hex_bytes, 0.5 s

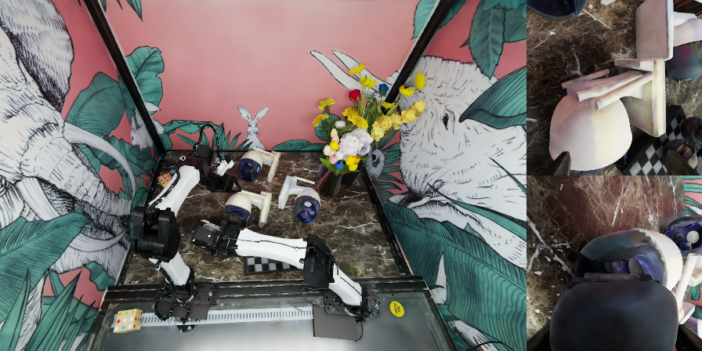R -93 775 349, -1 71 71, 29 -68 68, 85. L -94 730 493, 60 78 17, 78 -52 -34, 70. Camera 920, 4 79 61, 100 -4 0

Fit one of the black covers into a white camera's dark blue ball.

8007F88037FD8017EF8847F97FC806800800800402
